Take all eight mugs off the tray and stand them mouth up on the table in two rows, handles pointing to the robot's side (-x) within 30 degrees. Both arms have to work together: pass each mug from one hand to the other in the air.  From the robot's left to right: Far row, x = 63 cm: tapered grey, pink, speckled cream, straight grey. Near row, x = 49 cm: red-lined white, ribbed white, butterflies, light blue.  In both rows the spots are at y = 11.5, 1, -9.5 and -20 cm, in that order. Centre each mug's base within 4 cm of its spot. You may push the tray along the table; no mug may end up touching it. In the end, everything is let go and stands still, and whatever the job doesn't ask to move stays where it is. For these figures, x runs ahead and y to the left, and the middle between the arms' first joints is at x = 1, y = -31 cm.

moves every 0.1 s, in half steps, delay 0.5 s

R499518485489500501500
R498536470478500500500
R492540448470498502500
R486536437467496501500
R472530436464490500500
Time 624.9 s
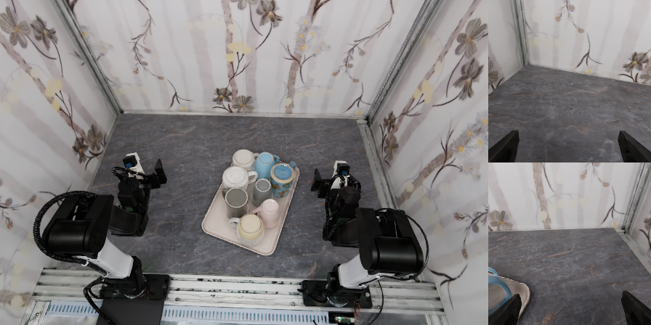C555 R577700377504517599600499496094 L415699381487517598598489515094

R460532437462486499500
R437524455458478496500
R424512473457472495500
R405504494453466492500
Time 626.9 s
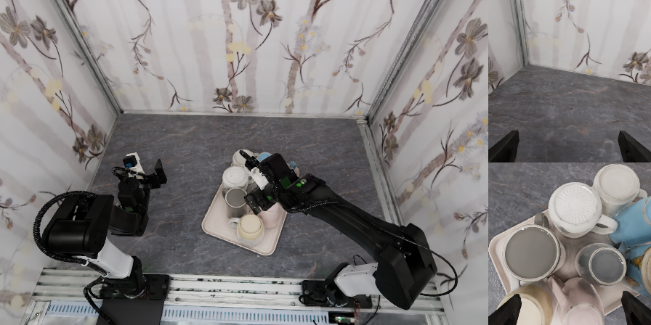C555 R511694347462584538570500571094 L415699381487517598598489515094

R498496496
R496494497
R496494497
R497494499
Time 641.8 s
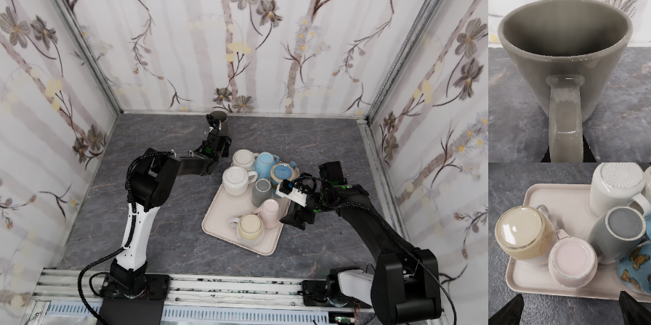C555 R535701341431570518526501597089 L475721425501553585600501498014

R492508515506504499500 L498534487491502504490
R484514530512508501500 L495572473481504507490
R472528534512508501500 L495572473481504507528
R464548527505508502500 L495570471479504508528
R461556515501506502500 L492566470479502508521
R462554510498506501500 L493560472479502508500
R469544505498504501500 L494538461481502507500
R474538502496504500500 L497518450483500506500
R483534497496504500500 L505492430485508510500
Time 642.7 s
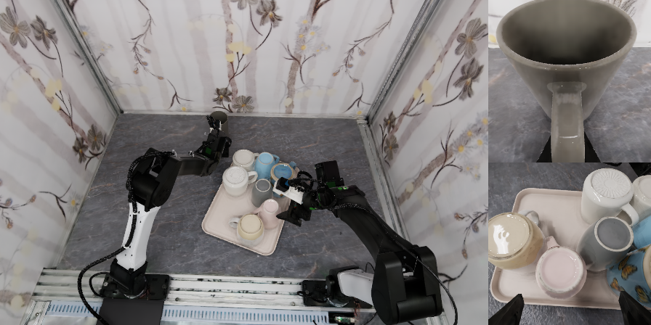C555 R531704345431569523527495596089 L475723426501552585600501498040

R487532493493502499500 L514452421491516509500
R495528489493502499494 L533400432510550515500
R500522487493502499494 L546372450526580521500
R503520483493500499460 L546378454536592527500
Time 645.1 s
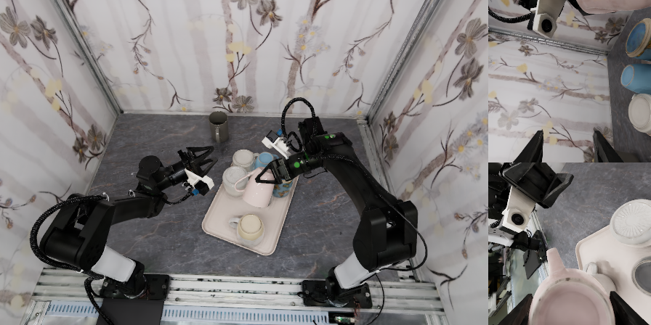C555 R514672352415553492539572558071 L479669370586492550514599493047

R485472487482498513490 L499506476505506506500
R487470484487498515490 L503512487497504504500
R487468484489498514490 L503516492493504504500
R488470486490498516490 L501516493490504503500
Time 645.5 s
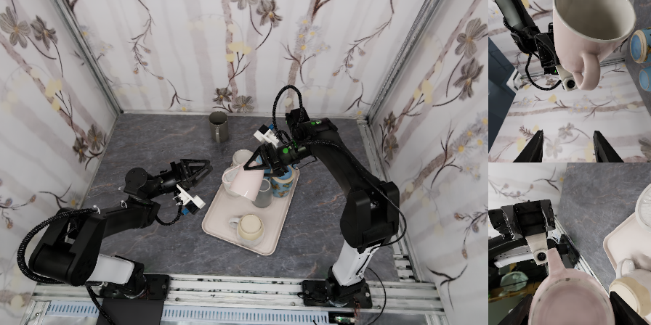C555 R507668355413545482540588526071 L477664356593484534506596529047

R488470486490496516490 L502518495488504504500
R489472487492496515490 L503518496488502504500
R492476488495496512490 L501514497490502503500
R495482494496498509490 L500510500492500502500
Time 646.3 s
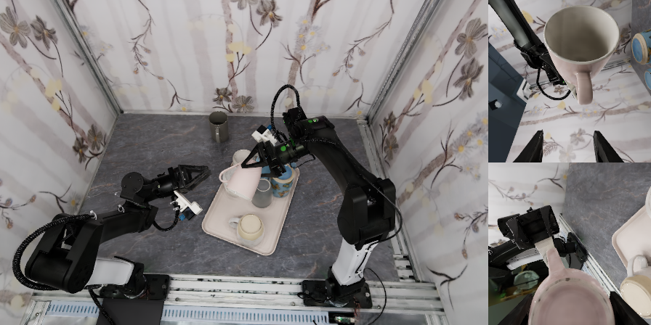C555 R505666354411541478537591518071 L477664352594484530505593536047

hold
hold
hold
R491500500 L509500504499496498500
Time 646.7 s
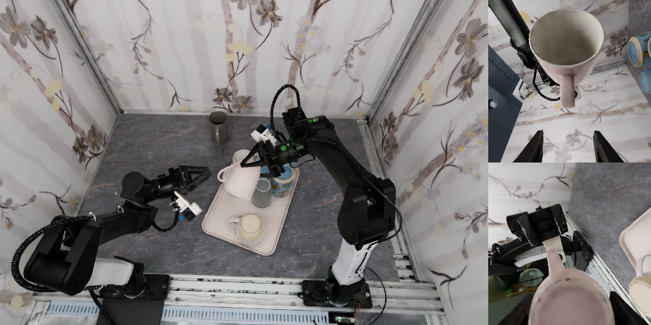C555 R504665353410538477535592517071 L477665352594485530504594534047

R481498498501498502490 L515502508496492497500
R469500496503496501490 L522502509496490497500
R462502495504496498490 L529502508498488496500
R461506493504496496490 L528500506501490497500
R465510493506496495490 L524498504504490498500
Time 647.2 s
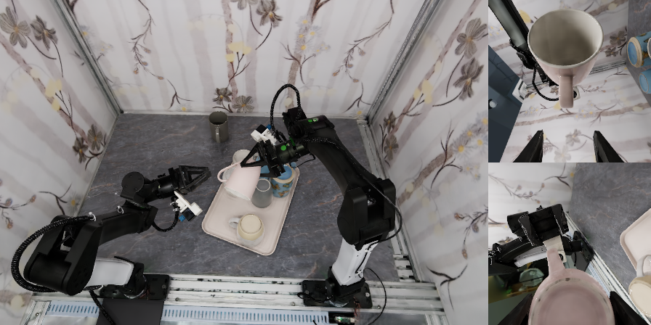C555 R504664353410538477535592517071 L477665352594485531504594534047

R474510497505498493490 L515498504504492498493
R482512500505500493490 L513500503504494498493
R492514506504502491490 L508500503503496501478
R498514510504504491490 L507500501503498501481
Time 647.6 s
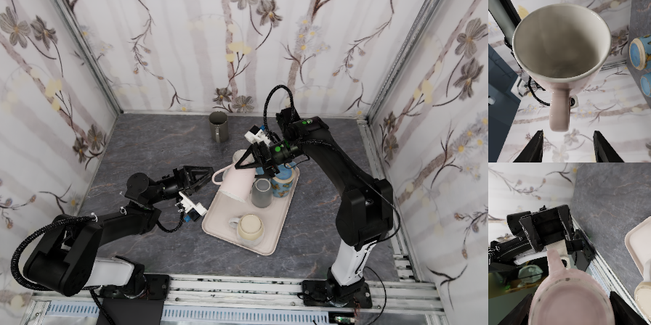C555 R499664350411537473533592520071 L482665351593484533505595532047

R498510510504504494490 L505502502503498501468
R499504507504504496490 L505504502503500501478
R498498505 L504506503501500502487
R498498505 L504504503503500501487
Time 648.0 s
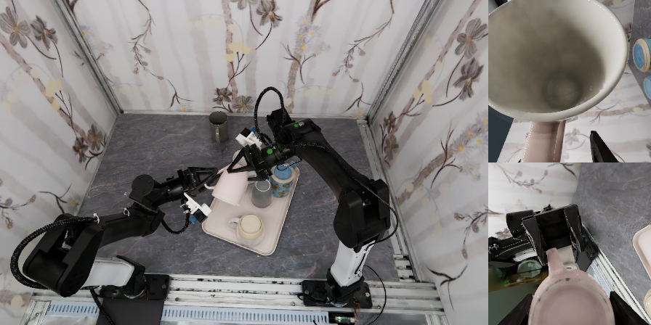C555 R495664348412538471533592521071 L484664351592483535506595532032

R498498505 L503504501503500501487
R497498504
R497496504
R500512504503502496516 L501476497509500496490
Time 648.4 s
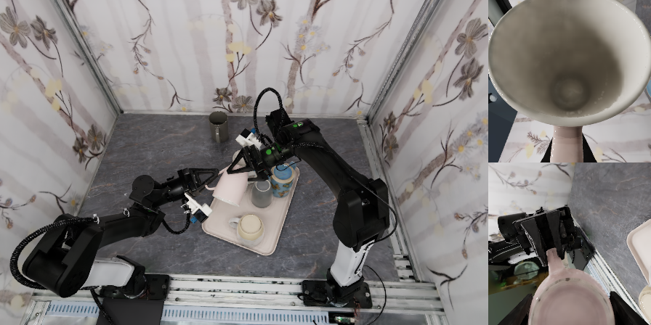C555 R495666349413541472536591521071 L484664351592482535506594532014

R505528506504502489516 L498452496513498489490
R518530504501500488514 L494458523496494487490
R537536497495498485500 L489462555476488483490
R555528497494494487500 L480468593453478479490
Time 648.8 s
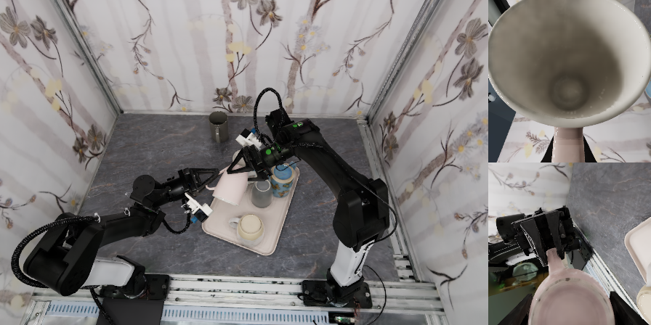C555 R495666349414542472537590521071 L484665352592483536505595532014

R564516499495492489500 L471474620436470476490
R579506510504492498500 L457478638426464472490
R585500509512490505500 L452484645419462469490
R582534499521484494500 L447488643419460464490
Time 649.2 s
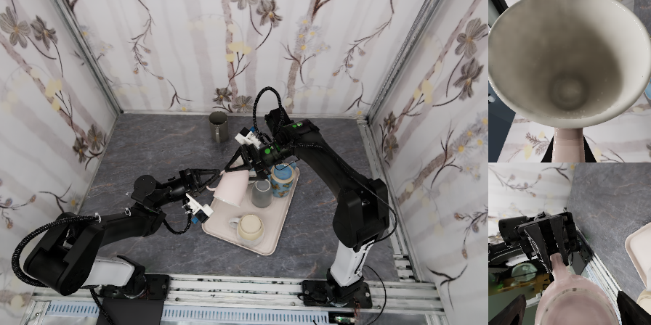C555 R495666350413541473536590523085 L485665352592484535505595530014

R573566486529478478500 L444488638420458462490
R541600461525470456500 L438490630425454457490
R520626445522466437500 L431488626428452455490
R512630436519466426500 L424492621432450454490
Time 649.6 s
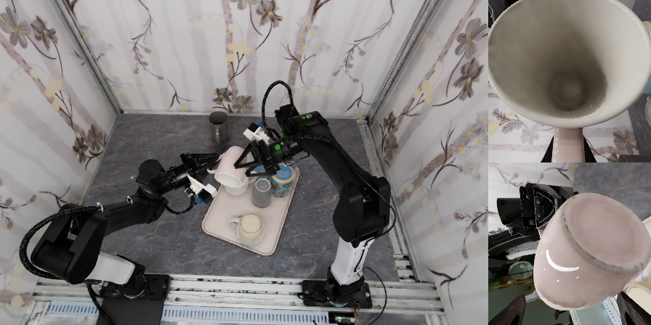C555 R504662353412540475532590530085 L481666371584494553510599496014

R517626436520468423500 L419494619436448452490
R530616449522472424500 L412496614439444450490
R538610456522478424500 L408500607444442450490
R543604465526480422505 L402502599450438449490
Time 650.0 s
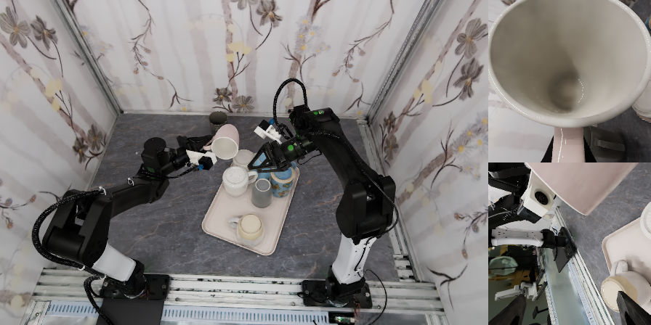C555 R509667353416547475533583545085 L475671389573508568524590464014

R546598468529480423506 L400504595453436450490
R549590473534482425506 L395508589457432450490
R555584479539482427500 L390508584461430450490
R555572484543484429500 L383510574467426452490
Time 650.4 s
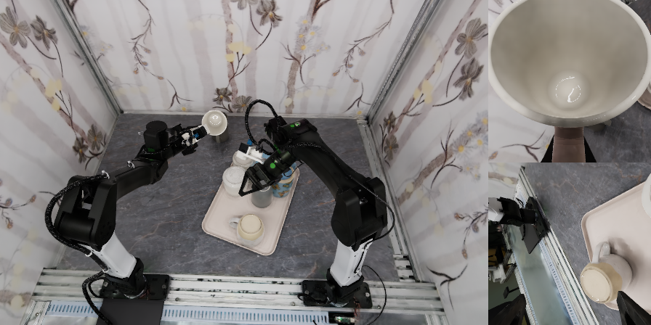C555 R505683342440573469546564562085 L461680409552529581554563443014

R553562489545484433500 L380512569470424453490
R550550493542486441500 L379514563476424456490
R549542495537488448500 L380514560480424461490
R548532494529490459500 L395506555493434468490
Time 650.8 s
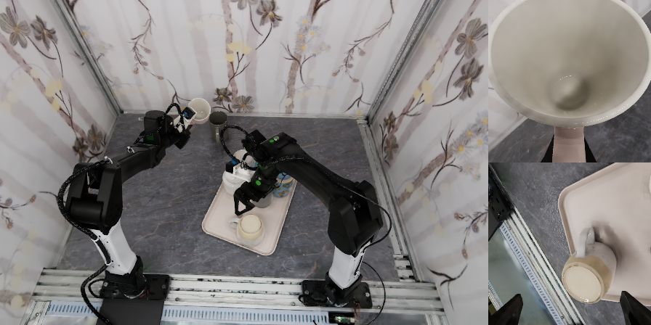C555 R504694335465591475551540576092 L447691421531547583580534451014

R544526489519490466500 L409496555501444475490
R547520495512494471500 L439490548513464482490
R547516501509496473500 L462486548521480489490
R550516506507498474500 L479482542525490492490
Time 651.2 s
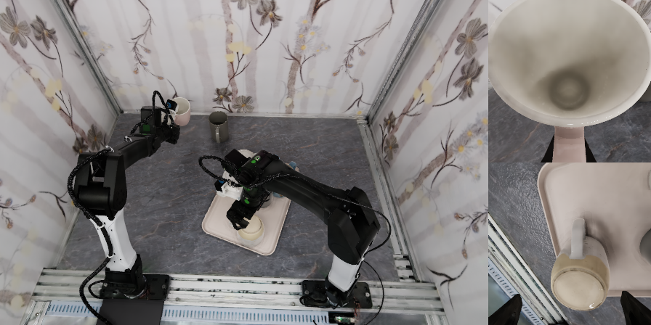C555 R503700331485598491548515586092 L430703427510563577597511479014

R552516505507500474500 L487480540527494495490
R549514504505500475500 L488486529522494495490
R549514504505498475500 L487494522518494496490
R544512503504498478500 L492500506507498496490
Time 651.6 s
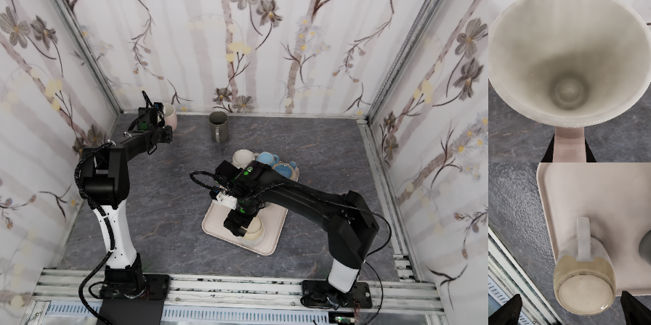C555 R503702328489599496545509589092 L420714429499571571600503498014

R537510502504498482500 L499504494496502497490
R526506503503498487500 L498498496
R515502504503498492500 L498496496
R504498503 L496496497
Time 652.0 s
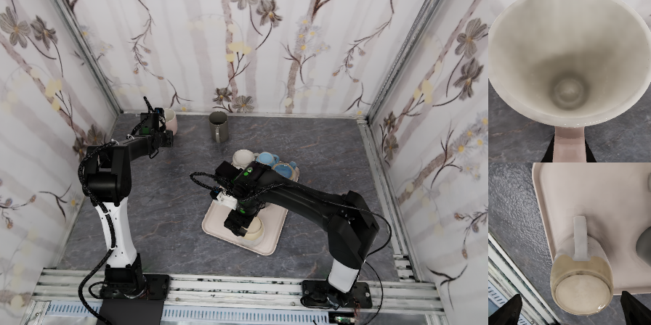C555 R504702329492600497546506589092 L420721429499572570600502499014

L496496497
L494496496
R496498500 L494496496
R496498500 L496496497
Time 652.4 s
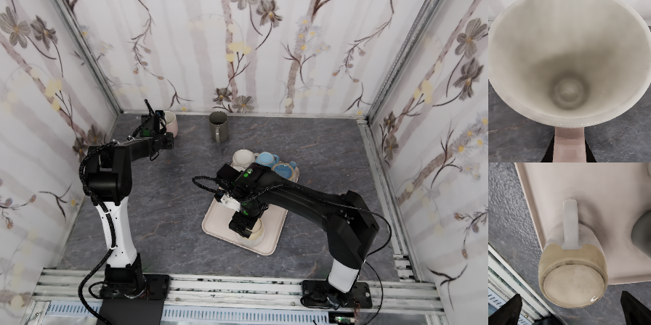C555 R508703329499600498546502589092 L420721428499572570600502499014

R496498500 L496496497
R496498502 L496496497
R496498502 L496496497
R496498502 L496498497
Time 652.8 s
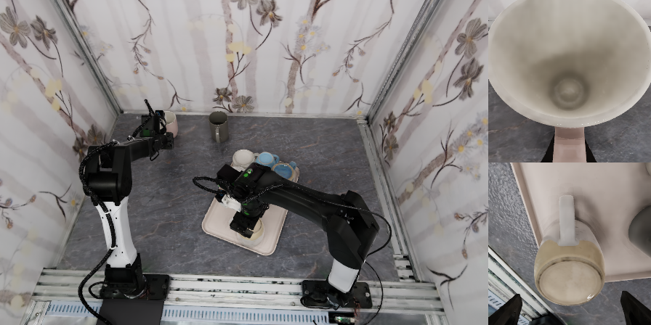C555 R509703329501600499545500589092 L420721428499572570600502499014

R496498500 L498498496
R496498502 L498498496
R496500502
hold
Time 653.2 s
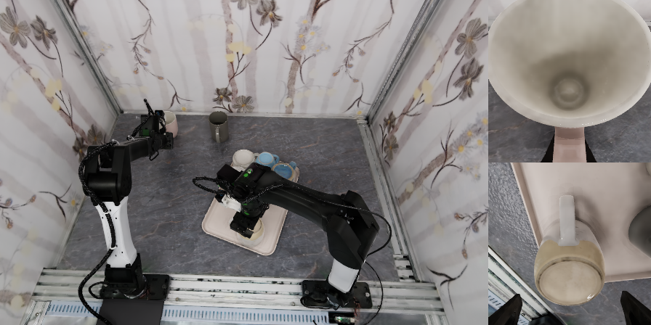C555 R509703329501600499545500589092 L420721428500572569600501498014

hold
hold
hold
hold
hold
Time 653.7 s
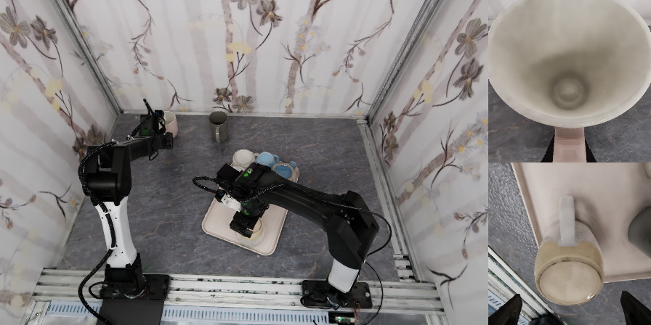C555 R509703329501600499545500589092 L420721428501572569600501498014

R488516508503502505500 L501488511506500499490
R478532513507502510500 L503476519513502498490
R482562509504502509500 L503476519511502499527
R492590502501502502500 L503476519512500501527
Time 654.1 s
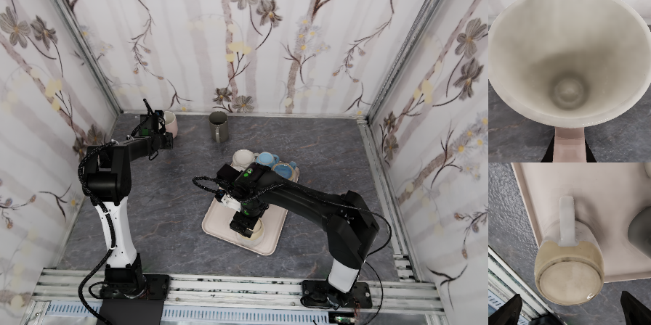C555 R509703329501600499545500589092 L420721428501573569600501498014

R502588495 L501476520511500499521
R504578494496502496500 L501476520511500499500
R504560491496502496500 L502472513511500499500
R508550489496502496500 L501468506511500499500
R512538487495502494500 L501464497509500500500
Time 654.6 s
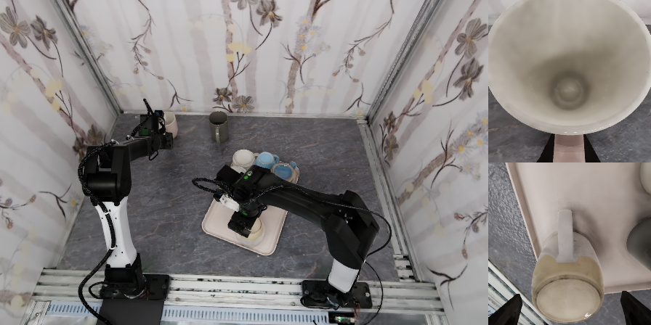C555 R507707331497600502545499589092 L420721428501573569600501498029

R513530487495502494500 L501464488506500499500
R513524487494502492460 L499462480
R516522483493502490460 L499464471502500499500
R513496482494502492460 L507458465503498492500
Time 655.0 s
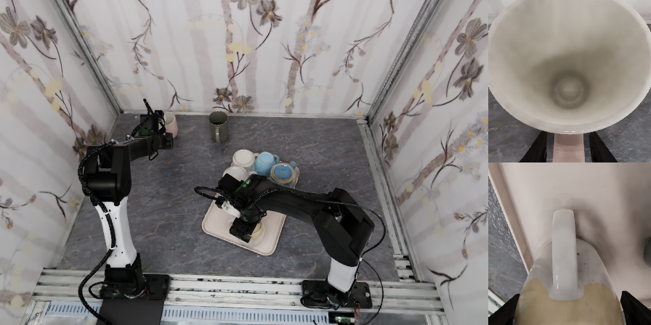C555 R508717330498600501545500589092 L420721428501573568600501498039

R510468479495502494460 L513452464504496485500
R499442476496502497460 L542448468503496470500
R486418476497500504490 L565446474503496456500
R446400509504494530490 L579450478500496451500
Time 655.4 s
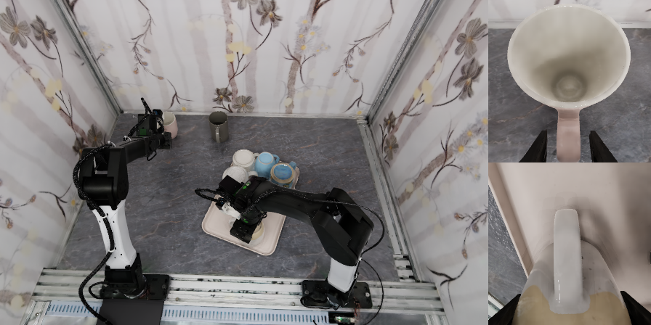C555 R508718330498600501545500589089 L420716424501572569600501498039

R416388538508488552490 L585456478498496447500
R392378574518480572490 L586460475496496448506
R379370603528474582490 L580460473494496447506
R383362619541470587490 L578458472492496448506
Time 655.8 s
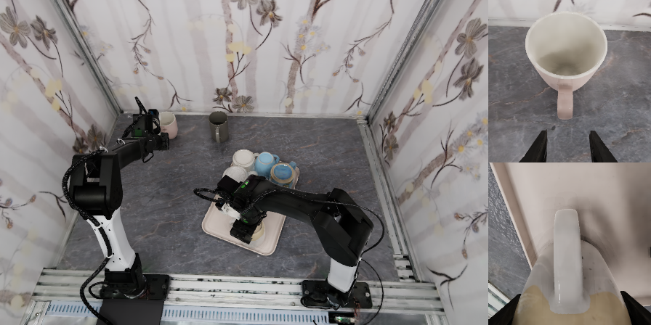C555 R507714328500600499544501590089 L422708418506572569600492500039

R385352627551468588490 L576454473492496448500
R399354624559464587490 L576454469490498449500
R410350624567464585490 L577456466488498450500
R428350619577464582490 L575456462485500452500
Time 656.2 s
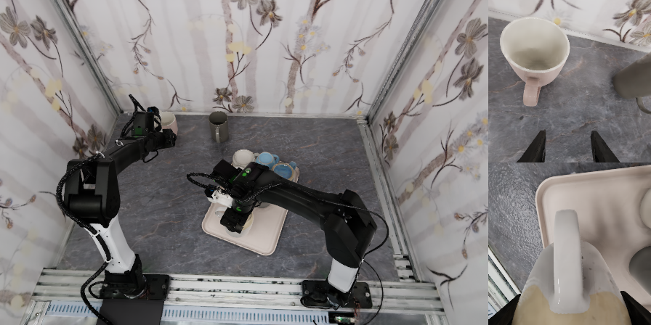C555 R496701335479598503539506592089 L431703414518570569596473502043

R440350613584464579490 L574456461484500450500
R459368601589464570490 L572458460482500451500
R471374593592466563490 L571458458480500452500
R482390585594468558490 L570458456478502453500
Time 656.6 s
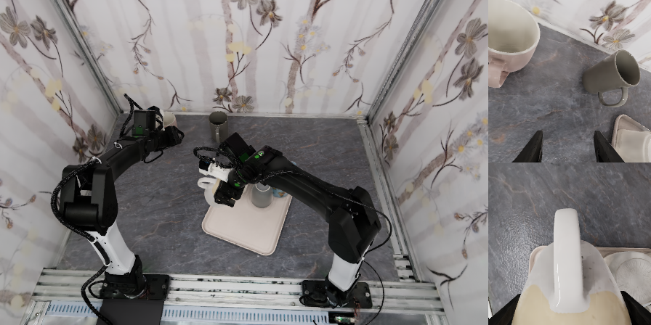C555 R484687356443581517526498596089 L441695409534567566586450506048

R489404577596470553490 L569456454477502454500
R500420563596472548490 L565458452475502454500
R510432551597474541490 L564458450473504455500
R523442533597476537490 L563460446471504456500
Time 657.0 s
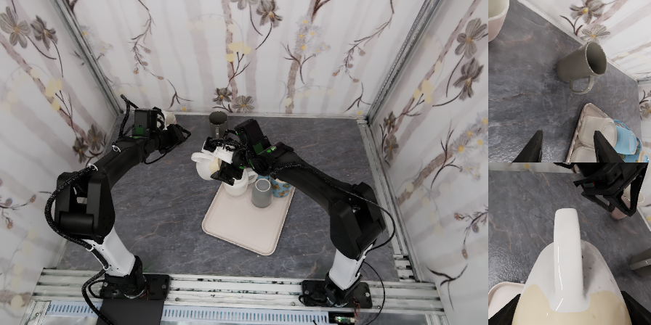C555 R481679372423556530518475595089 L450689403547563562573433512048

R531440522597478532490 L560460445470504459500
R536448509588482528490 L556462443469506460500
R536458500579484523490 L556460443469506460500
R530474494558488518490 L554462442465506462500
